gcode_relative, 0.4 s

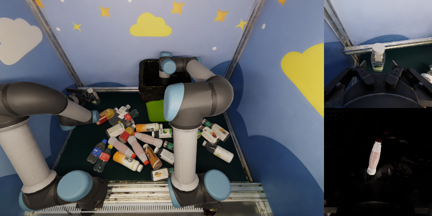R 557 -83 163, -35 3 -94, -68 -69 23, 71. L 609 479 116, 80 -15 -58, -18 -98 0, 80. Camera -130 -64 880, 64 -1 -77, 0 -100 1

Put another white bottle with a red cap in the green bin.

T1 G91 G1 X-24.0 Y34.7 Z144.3 A-6.7 B-17.9 C-2.7 S71.3
T2 G91 G1 X0.0 Y0.0 Z0.0 A0.0 B0.0 C0.0 S79.7
